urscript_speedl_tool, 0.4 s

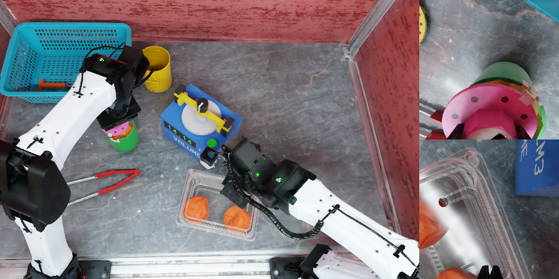R 88 734 197, -29 93 23, 54 -4 84, 0. L -209 726 359, -27 96 10, 80 17 58, 36. Camera 851, 5 92 39, 100 -6 0

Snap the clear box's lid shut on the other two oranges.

speedl(in_tool([-0.052, -0.006, 0.038, 0.03, -0.17, 0.00]), a=5) # right
rq_move(255) # right
speedl(in_tool([0.000, 0.000, 0.000, 0.00, 0.00, 0.00]), a=5) # left
rq_move(161) # left
